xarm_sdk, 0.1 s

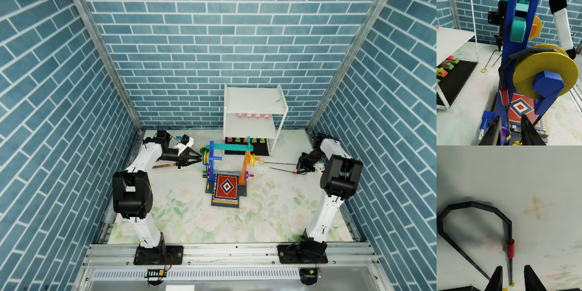R 396 -395 40, 1 26 -96, -97 25 5, 25. L 348 138 225, 2 -97 -24, -99 -5 15, 23. Camera -122 58 892, 63 -1 -78, -1 -100 0
right.set_servo_cartesian([396.3, -394.5, 40.3, 176.8, 14.9, -105.4])
right.set_gripper_position(227)
left.set_servo_cartesian([348.2, 138.1, 224.8, 148.2, -73.6, -56.2])
left.set_gripper_position(211)

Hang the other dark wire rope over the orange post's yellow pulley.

right.set_servo_cartesian([399.7, -388.6, 24.1, 177.4, 14.7, -104.7])
left.set_servo_cartesian([348.2, 138.1, 224.8, 148.1, -73.7, -56.1])
left.set_gripper_position(215)
